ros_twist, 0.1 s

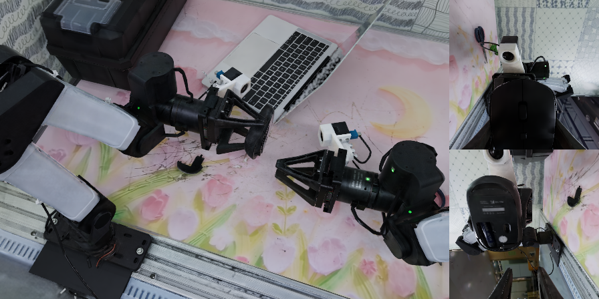R 170 1 152, -2 100 -6, -4 -6 -100, 30. L 210 62 180, 0 -100 -1, 2 -1 100, 57. Camera -135 -19 699, 49 20 -85, 33 -94 -3

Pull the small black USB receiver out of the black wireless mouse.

right_twist: {linear: {x: 0.000, y: 0.000, z: -0.005}, angular: {x: -0.02, y: 0.02, z: -0.01}}
right_gripper: {position: 0.030}
left_twist: {linear: {x: 0.000, y: 0.000, z: 0.000}, angular: {x: 0.00, y: 0.00, z: 0.00}}
left_gripper: {position: 0.044}
